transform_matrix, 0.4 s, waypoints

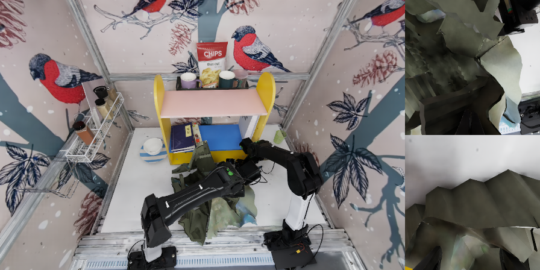R 312 -142 57, -13 43 -89, -99 -9 11, 60. L 176 -50 213, 28 -16 -95, -20 -97 11, 0. Camera -104 106 890, 67 -9 -74, -12 -99 0
right matrix: 0.035 -0.990 -0.134 0.312 -0.897 -0.090 0.432 -0.142 -0.440 0.105 -0.892 0.057; gripper: 0.060
left matrix: 0.938 -0.199 0.283 0.176 -0.158 -0.974 -0.162 -0.050 0.308 0.107 -0.945 0.213; gripper: 0.000

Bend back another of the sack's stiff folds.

right matrix: 0.027 -0.983 -0.183 0.302 -0.929 -0.092 0.358 -0.155 -0.369 0.160 -0.916 0.032; gripper: 0.062
left matrix: 0.946 -0.015 0.324 0.169 0.083 -0.955 -0.285 -0.129 0.314 0.296 -0.902 0.205
